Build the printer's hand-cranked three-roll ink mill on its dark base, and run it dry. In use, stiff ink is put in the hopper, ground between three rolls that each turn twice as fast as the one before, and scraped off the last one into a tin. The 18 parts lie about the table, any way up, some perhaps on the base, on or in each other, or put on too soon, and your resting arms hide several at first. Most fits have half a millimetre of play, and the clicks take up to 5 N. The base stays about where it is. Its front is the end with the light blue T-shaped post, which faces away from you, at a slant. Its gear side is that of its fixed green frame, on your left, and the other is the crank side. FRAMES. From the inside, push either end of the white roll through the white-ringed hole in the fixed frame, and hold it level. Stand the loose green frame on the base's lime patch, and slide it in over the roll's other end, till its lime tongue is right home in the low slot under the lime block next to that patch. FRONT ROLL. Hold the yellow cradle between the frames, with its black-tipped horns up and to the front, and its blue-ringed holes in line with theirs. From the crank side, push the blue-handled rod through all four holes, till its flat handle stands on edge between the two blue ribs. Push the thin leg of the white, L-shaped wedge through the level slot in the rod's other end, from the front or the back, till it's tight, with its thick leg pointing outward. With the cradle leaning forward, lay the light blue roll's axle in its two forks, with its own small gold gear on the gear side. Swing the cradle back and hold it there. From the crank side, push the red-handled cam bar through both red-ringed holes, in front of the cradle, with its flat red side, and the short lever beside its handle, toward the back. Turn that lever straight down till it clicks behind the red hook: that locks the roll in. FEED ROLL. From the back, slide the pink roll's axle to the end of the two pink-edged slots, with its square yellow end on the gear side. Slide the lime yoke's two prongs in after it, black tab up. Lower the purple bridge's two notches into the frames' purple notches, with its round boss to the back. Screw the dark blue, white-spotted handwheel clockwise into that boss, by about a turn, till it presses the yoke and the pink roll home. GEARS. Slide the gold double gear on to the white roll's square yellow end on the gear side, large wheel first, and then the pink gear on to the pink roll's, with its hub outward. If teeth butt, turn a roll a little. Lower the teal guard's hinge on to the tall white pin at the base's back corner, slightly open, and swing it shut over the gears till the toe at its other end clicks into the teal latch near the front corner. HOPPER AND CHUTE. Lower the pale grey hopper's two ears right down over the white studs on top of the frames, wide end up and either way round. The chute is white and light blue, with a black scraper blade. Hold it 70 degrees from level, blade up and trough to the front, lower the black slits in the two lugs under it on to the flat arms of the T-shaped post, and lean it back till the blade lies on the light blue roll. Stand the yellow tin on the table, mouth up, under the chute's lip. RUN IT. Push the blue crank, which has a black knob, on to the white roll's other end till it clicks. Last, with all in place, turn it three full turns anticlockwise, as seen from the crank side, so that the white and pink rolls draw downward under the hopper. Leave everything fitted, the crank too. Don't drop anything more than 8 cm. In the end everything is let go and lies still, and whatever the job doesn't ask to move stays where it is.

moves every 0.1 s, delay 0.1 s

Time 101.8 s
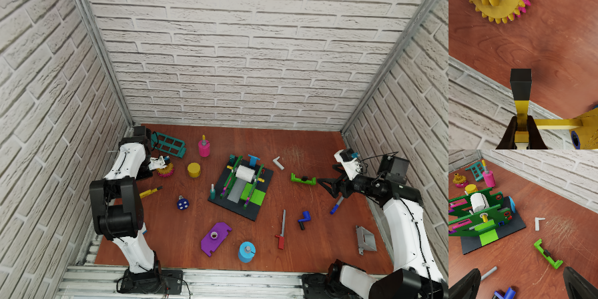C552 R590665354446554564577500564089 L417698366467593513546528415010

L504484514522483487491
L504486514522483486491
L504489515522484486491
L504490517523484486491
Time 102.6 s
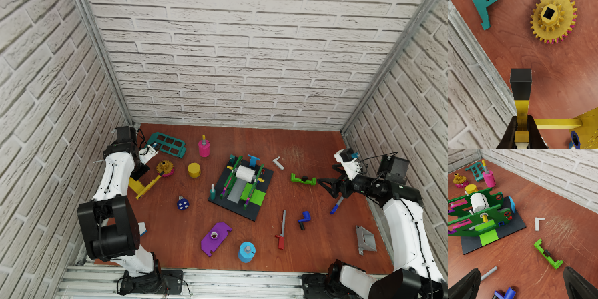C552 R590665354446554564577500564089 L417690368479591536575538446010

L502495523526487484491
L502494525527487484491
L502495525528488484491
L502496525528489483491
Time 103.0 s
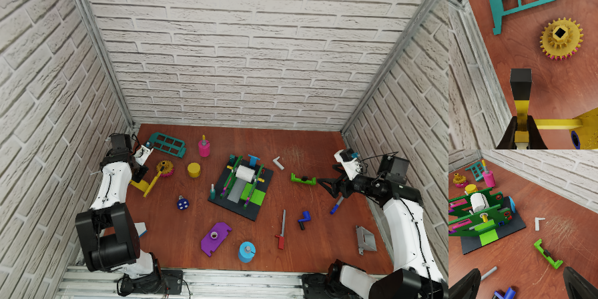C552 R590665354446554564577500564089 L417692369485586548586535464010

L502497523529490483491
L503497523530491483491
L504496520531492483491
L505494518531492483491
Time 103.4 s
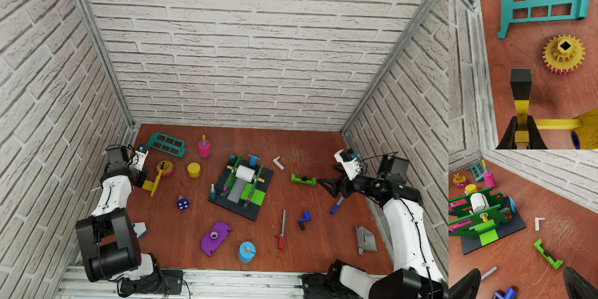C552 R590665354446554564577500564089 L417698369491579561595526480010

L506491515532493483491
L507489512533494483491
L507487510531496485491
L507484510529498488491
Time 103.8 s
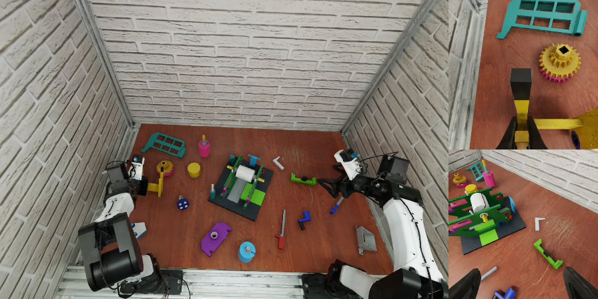C552 R590665354446554564577500564089 L419705366496568573599512494010

L507480511527499491491
L506478512523501494491
L504479513519501496491
L502481514516502498491
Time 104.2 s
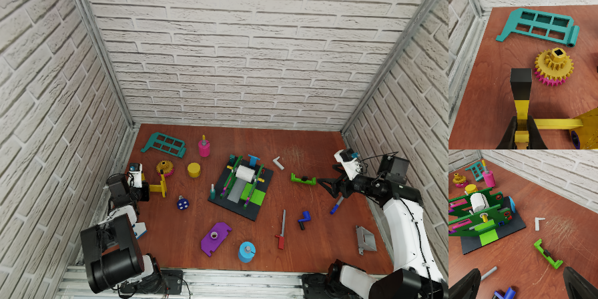C552 R590665354446554564577500564089 L420707364499557582600503499010

L502487511514502499491
L503494508511502498491
L503499507509502498491
L503497508509502499491
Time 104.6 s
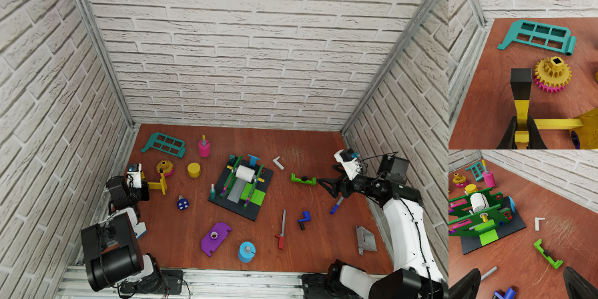C552 R590665354446554564577500564089 L420706365500552585600502500010

L502493508509502499491
L502490508508502500491
L502490508508502499491
L502491507507502499491
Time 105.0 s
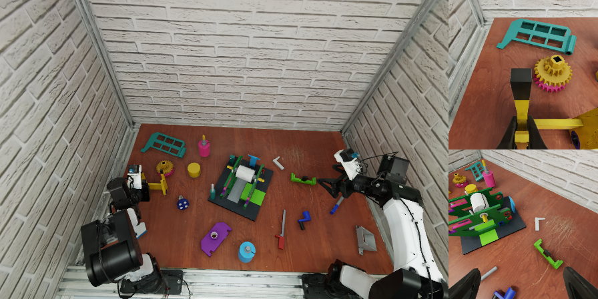C552 R590665354446554564577500564089 L421707365500551586600501500010

L502491507507502499491
L502491507507501500491
L501492506506501501491
L500492505505500501491
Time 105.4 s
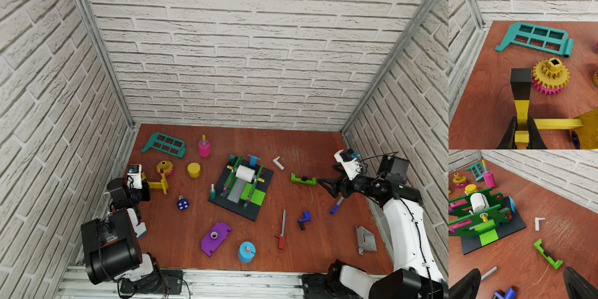C552 R590665354446554564577500564089 L421707366501549587600500499010

L500493504504501501491
L500496502
hold
hold
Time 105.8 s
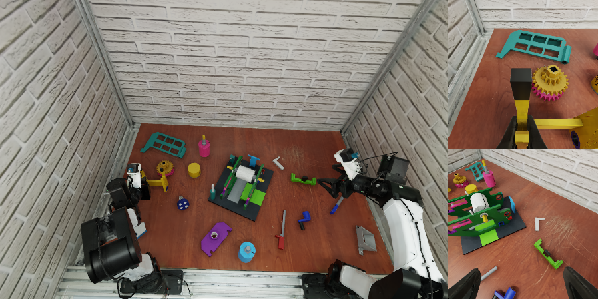C552 R590665354446554564577500564089 L421704367502545589600500498010

hold
hold
L500505500
L500508500
L500508500
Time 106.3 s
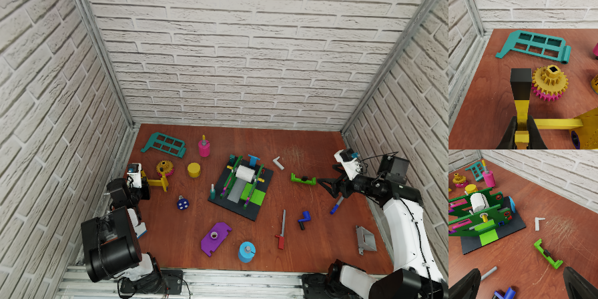C552 R590665354446554564577500564089 L421705367502545589600500498010

L500507500
L499505502
L499504502
L499502502
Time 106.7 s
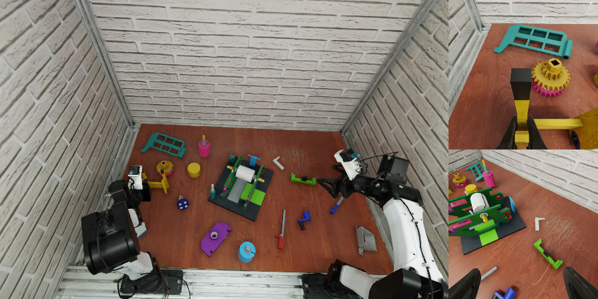C552 R590665354446554564577500564089 L421708367502546589600500498010

hold
hold
hold
hold
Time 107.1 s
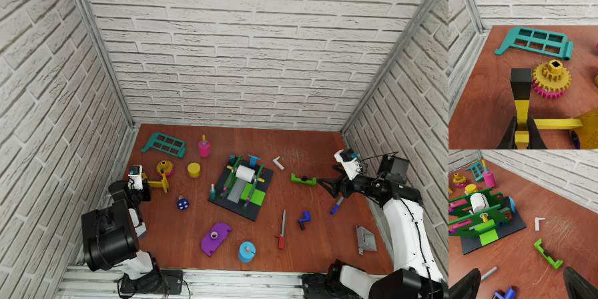C552 R590665354446554564577500564089 L421708367502545589600500498010

L500501499499500500520
L500501499499500500520
L500496488499500500516
L500490477
L500480469
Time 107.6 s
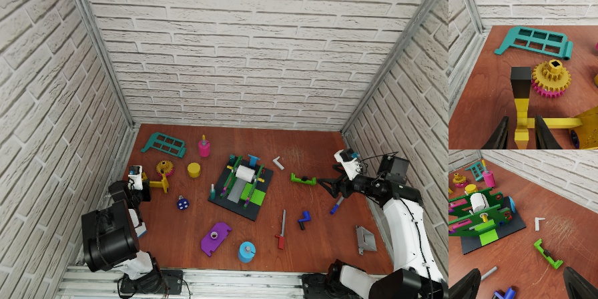C552 R590665354446554564577500564089 L421708366502545590600500498028

L500473468
L503466475503502499500
L506463480507502498500
L508479492504503497500
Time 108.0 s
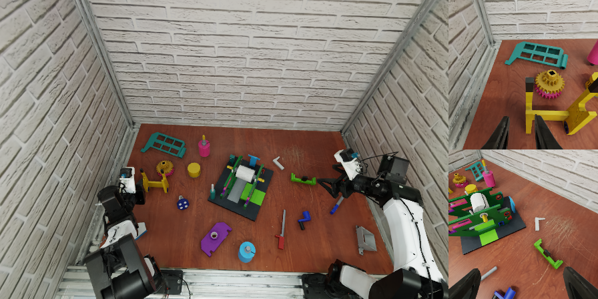C552 R590665354446554564577500564089 L419696359499538592600503500028

L507495500501502496500
L505508505497502495500
L503507507498501496500
L502500509
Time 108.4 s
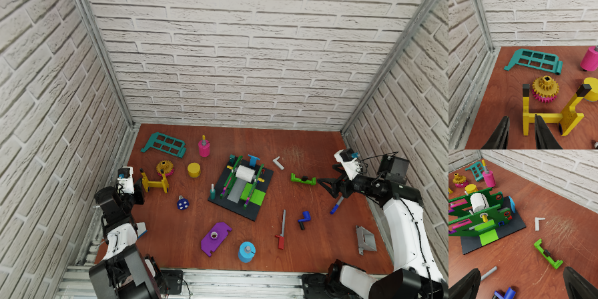C552 R590665354446554564577500564089 L420691358500534594600502499028

L501495511
L499493511
L497491509503499501500
L495489507503498501500
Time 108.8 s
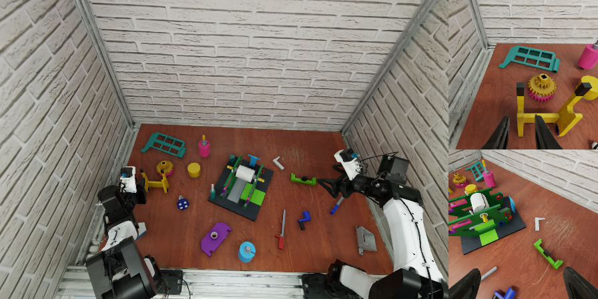C552 R590665354446554564577500564089 L422694360503536593600499497028

L495488506503498502500
L496490505502498501500
L496491505
L496491504
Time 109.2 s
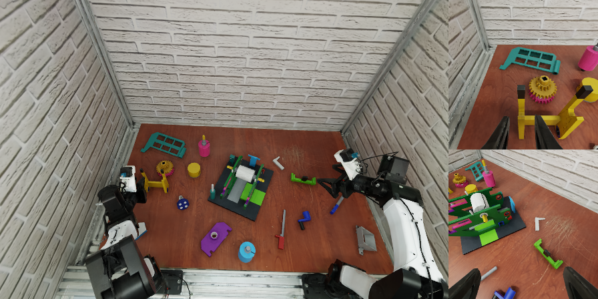C552 R590665354446554564577500564089 L421693360503535594600499497028

L497492503
L498496502
hold
hold
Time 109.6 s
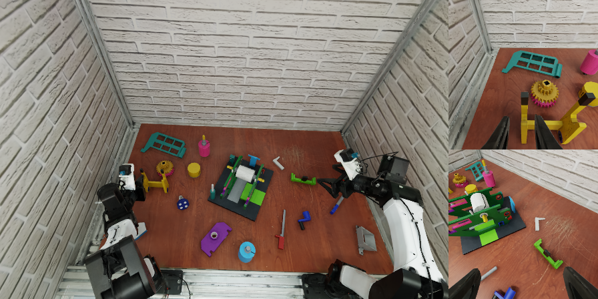C552 R590665354446554564577500564089 L420691361501533594600500499028

hold
hold
L502503510
L503506520
L502508524
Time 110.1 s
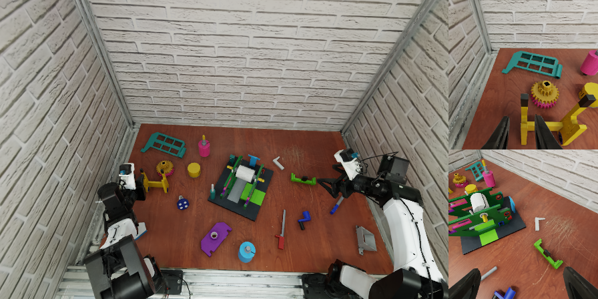C552 R590665354446554564577500564089 L421691363502534594600500498028

L498506522
L495501516503498502500
L495499514503499502500
L497499508503499502500
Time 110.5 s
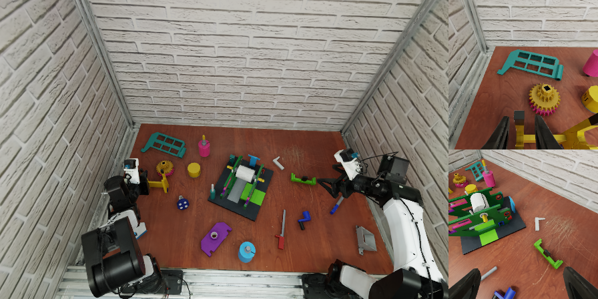C552 R590665354446554564577500564089 L422694369503535594600499498028

L498499505
L499499502
hold
L499502500
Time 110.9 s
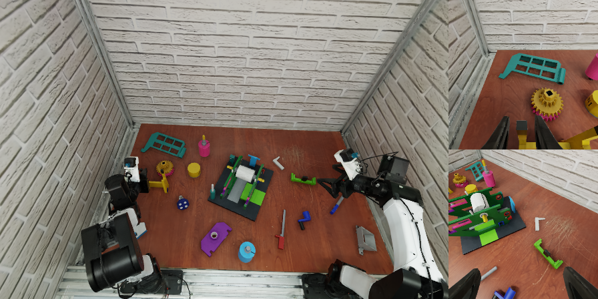C552 R590665354446554564577500564089 L421694371502533594600501498028

L499503500
L500503500
L500503500
L500502499
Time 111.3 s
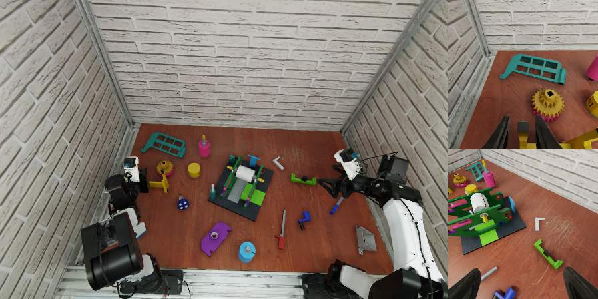C552 R590665354446554564577500564089 L421694371501533594600501498028

L500502499
L500502499499500499472
L500502499499500499472
L500502499499500499489
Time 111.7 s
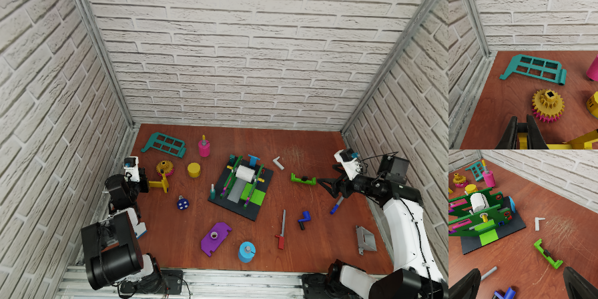C552 R590665354446554564577500564089 L421693371501532595600501498010

L500503499499500500491
L501503499499500500491
L501503499499500500491
L500498499
L500494499
L500484499
L500475499
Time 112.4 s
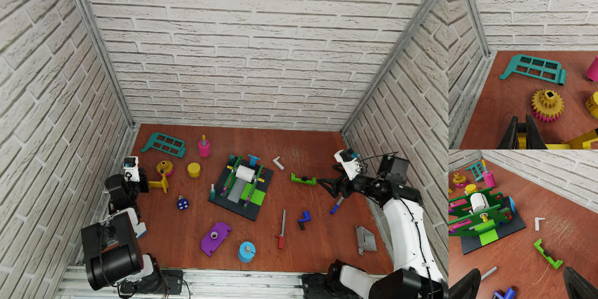C552 R590665354446554564577500564089 L421693371501533594600500498010

L500475500
L499478502
L500486502
L500489502
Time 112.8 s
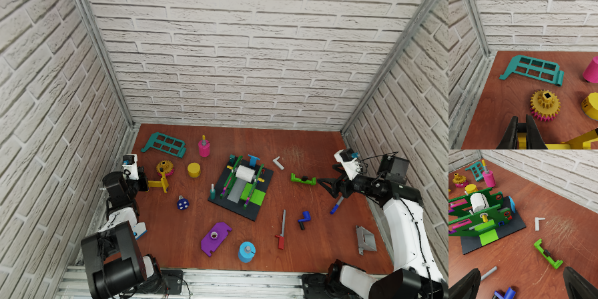C552 R590665354446554564577500564089 L421690370502535593600499499010

L499486503503500502491
L498484504504500502491
L498484504504501502491
L499487503504501502491
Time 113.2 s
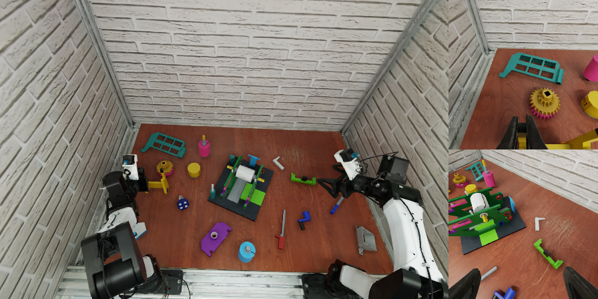C552 R590665354446554564577500564089 L421690370501536593600499499010

L500493502503501501491
L502498501
L502499500
L502499500
hold
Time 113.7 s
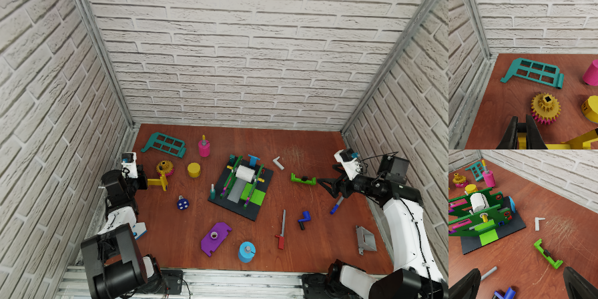C552 R590665354446554564577500564089 L421687371501534594600500499010

hold
hold
L501502499
L500503499
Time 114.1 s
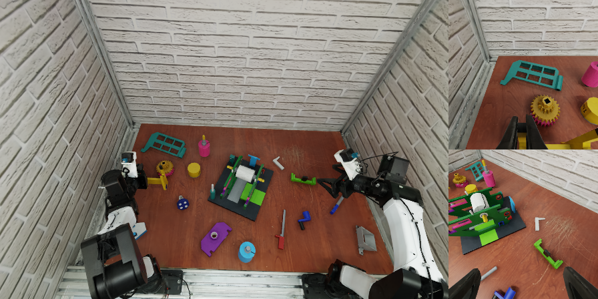C552 R590665354446554564577500564089 L421686371502532595600501498010

L500504499
L500504499
L501490501
L502476503
L506458515498501500491
L510443528498502500491
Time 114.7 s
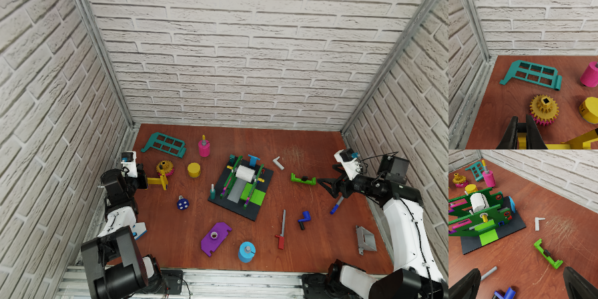C552 R590665354446554564577500564089 L422684372502533594600500497010

L518446538495503499491
L523459539492503497491
L523482535488501495491
L522496530487500495491
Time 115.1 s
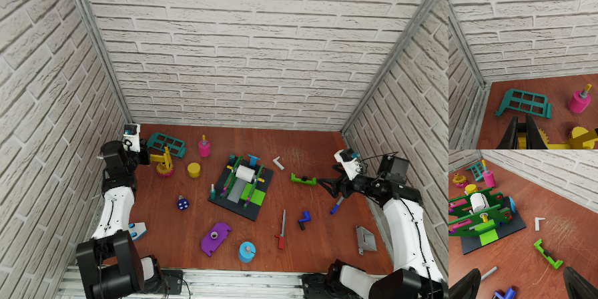C552 R590665354446554564577500564089 L429661385510528596599504489010

L520498527488499496491
L511500518491498497491
L512495519493498498491
L516494520493498498491
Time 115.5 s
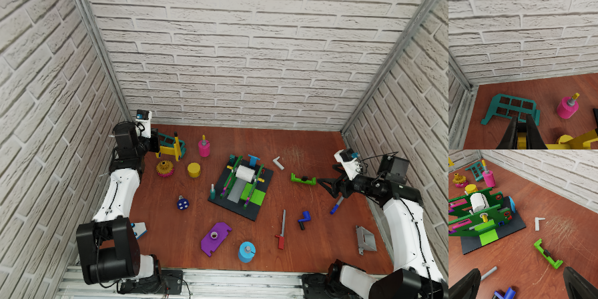C552 R590665354446554564577500564089 L438658393515535593599500484010

L523490527494499498491
L518493519495499498491
L518495518495499499491
L520496519494498499491
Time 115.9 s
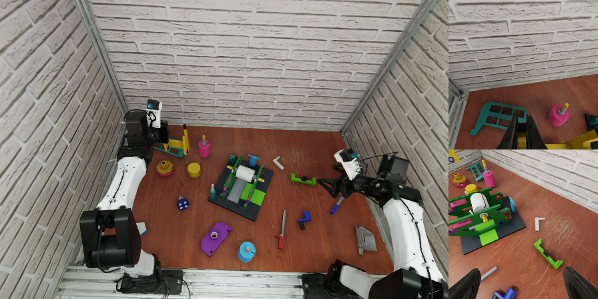C552 R590665354446554564577500564089 L446655400518537591598500480010

L526493525494499499491
L520496518495499499491
L521498515495499499491
L523500515494498499491
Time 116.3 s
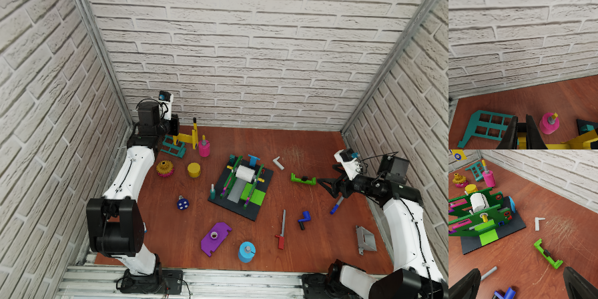C552 R590665354446554564577500564089 L456652406522539589597499477010

L530497520494499500491
L523499515495499500491
L523501512495499500491
L524503512495498500491
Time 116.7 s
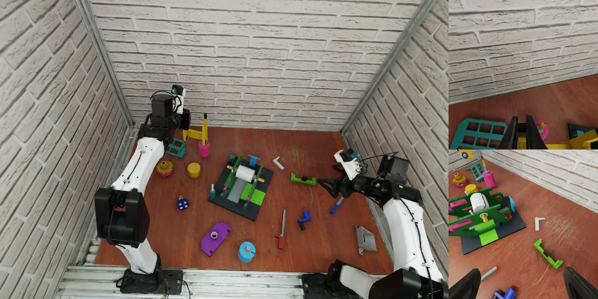C552 R590665354446554564577500564089 L466650410525541588596499473010

L531500517495498500491
L523501513496498500491
L526503510495499500491
L527504508495499501491
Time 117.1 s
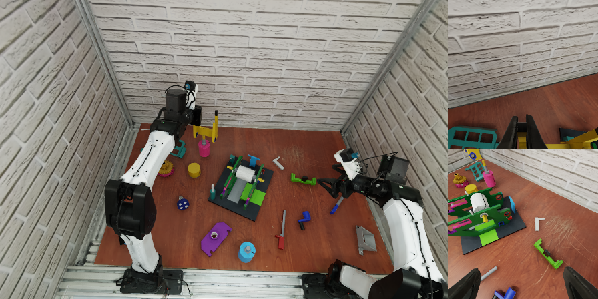C552 R590665354446554564577500564089 L476649414527542586595499470010

L531502512495498501491
L537505510495499501491
L540507508495500501491
L539509506495499501491
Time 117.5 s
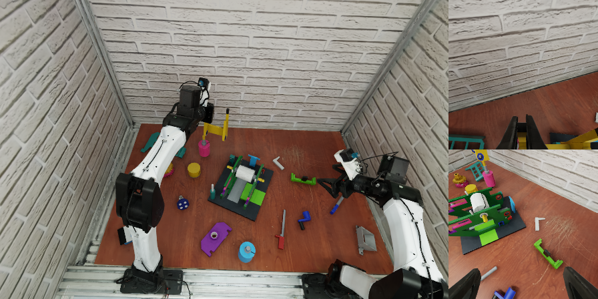C552 R590665354446554564577500564089 L486648417529544585595499468010

L522509505496497501491
L522509504496497501491
L525509504496497502491
L534509505496498502491
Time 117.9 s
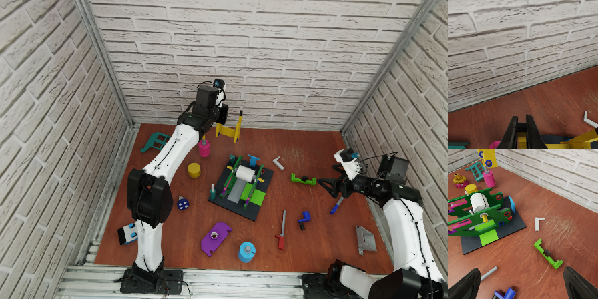C552 R590665354446554564577500564089 L500649417533546583593499464010

L525510504496498501491
L527514500496499502491
L527516500496498502491
L533516502497498502491
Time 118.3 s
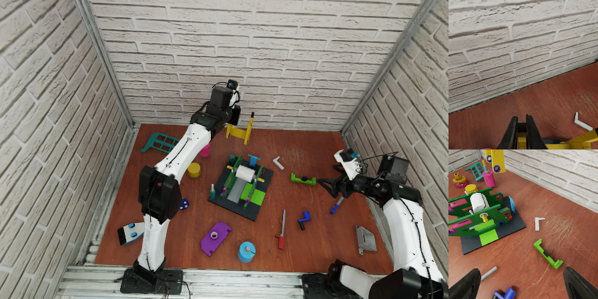C552 R590665354446554564577500564089 L511651417535547581592499461010

L522513503497497502491
L525518500497498502491
L524522500497498502491
L528524502498498502491
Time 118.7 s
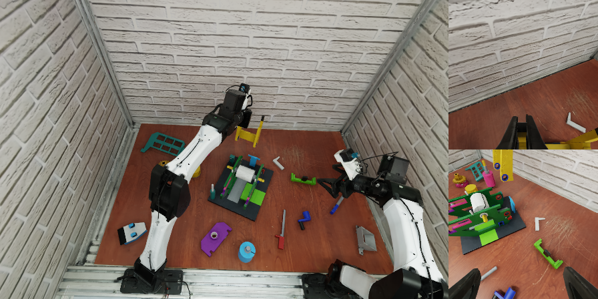C552 R590665354446554564577500564089 L522654416537548580591500458010

L521520504498497501491
L518519501499497501491
L512515500500497500491
L509514500501496500491
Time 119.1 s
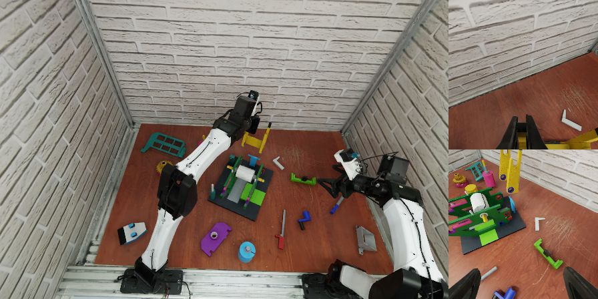C552 R590665354446554564577500564089 L530661415537551578590500456010

L508518500500496500491
L507516500500497500491
L503512500500496500491
L499510500500496500491
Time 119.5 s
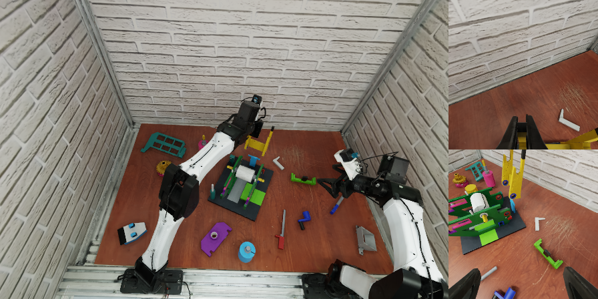C552 R590665354446554564577500564089 L533665414538551577590501456010

L496510499500496500491
L495508497500496500491
L494503496501496499491
L495493496503496498491
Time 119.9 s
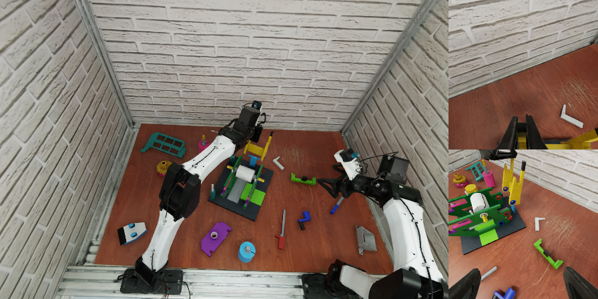C552 R590665354446554564577500564089 L533673413536554576590501456010

L495484498504497497491
L496476499505497497491
L496475500505497497491
L496478499504497498491
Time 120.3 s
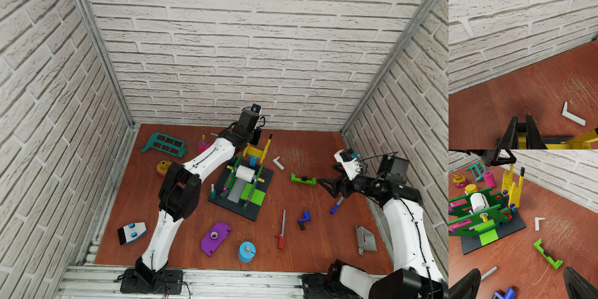C552 R590665354446554564577500564089 L533675413536554576590501456010

L496481499503497498491
L496484499503497499491
L498490499502498499491
L499497500
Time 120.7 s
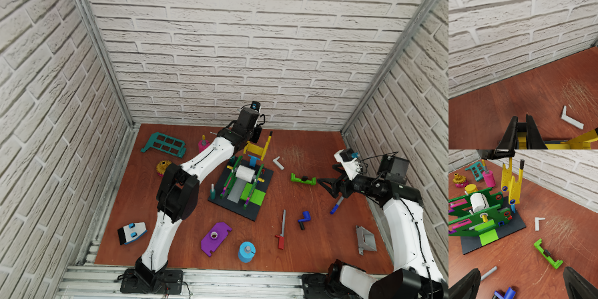C552 R590665354446554564577500564089 L532670413536551578591501458010

L500502500
L500505500
L500505500
L500504500
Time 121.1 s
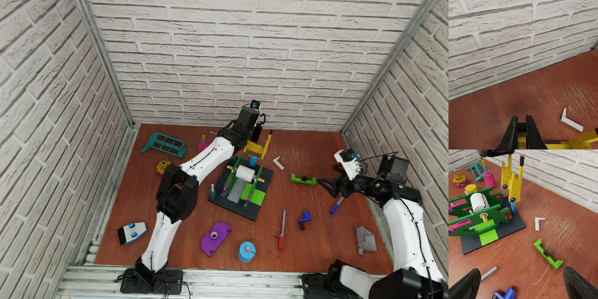C552 R590665354446554564577500564089 L532669413535550579591501459010

L500503500
L500503500
L500502500
L500502500
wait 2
L500503499
L500505497
L500506496
L500502495
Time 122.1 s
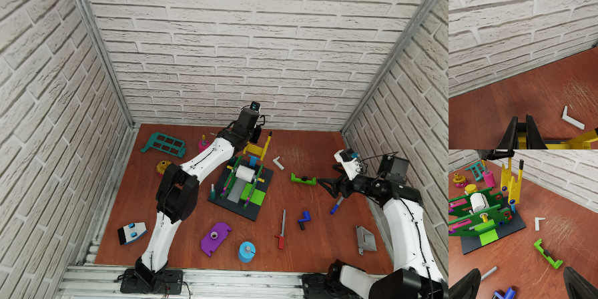C552 R590665354446554564577500564089 L532672412535552578591501459010

L500496495
L500493494
L500493495
L501494496
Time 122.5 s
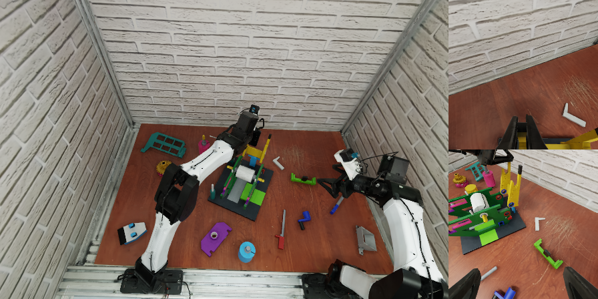C552 R590665354446554564577500564089 L531674411535551579591501459010

L501495497
L500495498
L500495498
L500495498
L500496498
L499496498
L499497499
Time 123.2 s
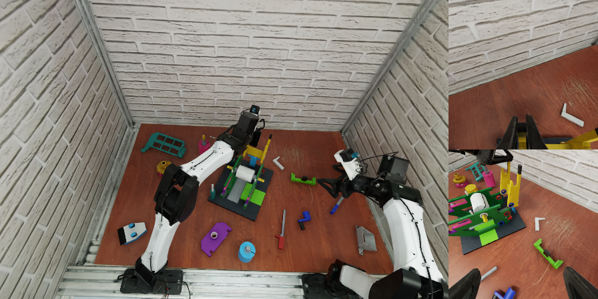C552 R590665354446554564577500564089 L532673410535551579591501458010

L499498500
L499500501
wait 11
L499501499499500500491
L499503498
L498504497
L498506495
L497507494
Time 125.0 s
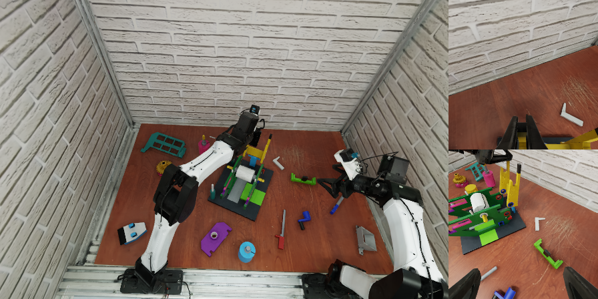C552 R590665354446554564577500564089 L531673410535551579591501459010

L498504495
L498501496
L498499496
L498500496
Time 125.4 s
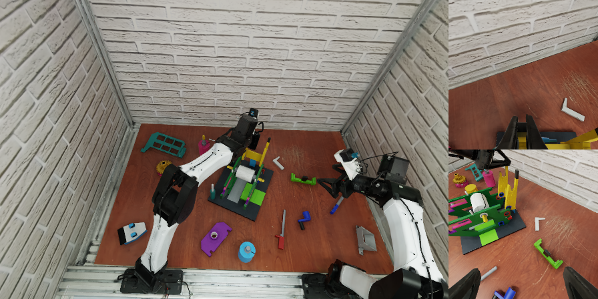C552 R590665354446554564577500564089 L531676408535553578591500459010

L498500496
L498501495
L498501495
L499499497
